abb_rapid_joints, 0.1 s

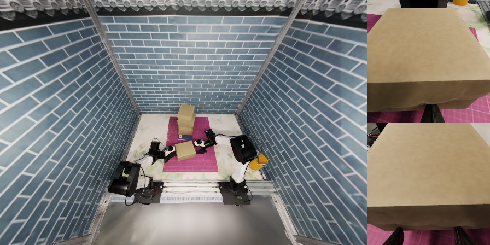R joints 22 110 58 -26 -63 -74, 264 -39 65, -23 87 -43, 97 25 -2, 56. L joints -10 75 19 7 58 43, 215 123 75, 19 -90 -40, -98 -22 3, 2. Camera -123 62 884, 64 -1 -76, 0 -100 1
T_ROB_R: MoveAbsJ [21.8,109.6,58.2,-25.5,-63.5,-74.5], vmax, fine, tool0;
T_ROB_R: g_MoveTo 55.6;
T_ROB_L: MoveAbsJ [-10.5,75.1,18.8,6.5,58.4,43.2], vmax, fine, tool0;
T_ROB_L: g_MoveTo 2.1;

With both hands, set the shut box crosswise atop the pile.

T_ROB_R: MoveAbsJ [21.5,98.0,54.8,-17.3,-69.0,-57.7], vmax, fine, tool0;
T_ROB_R: g_MoveTo 56.4;
T_ROB_L: MoveAbsJ [-10.5,66.3,25.1,1.1,57.6,32.5], vmax, fine, tool0;
T_ROB_L: g_MoveTo 1.4;
